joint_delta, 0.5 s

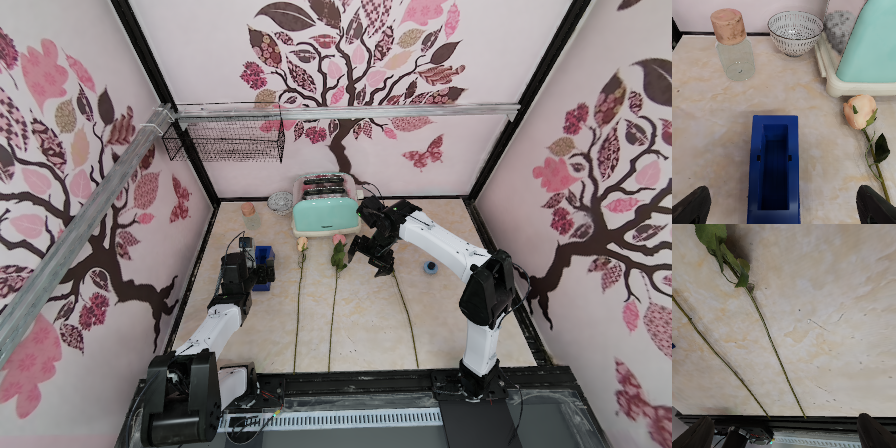R joints 36 111 103 -73 -16 61, 298 -31 169, -4 31 -95, -41 -87 -27, 88. L joints 2 68 27 10 4 1, 347 308 134, 86 -3 -50, -3 -100 2, 88. Camera -128 70 884, 64 -2 -77, -3 -100 0

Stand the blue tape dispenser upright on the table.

R500500500500500500501 L504488509446493501501
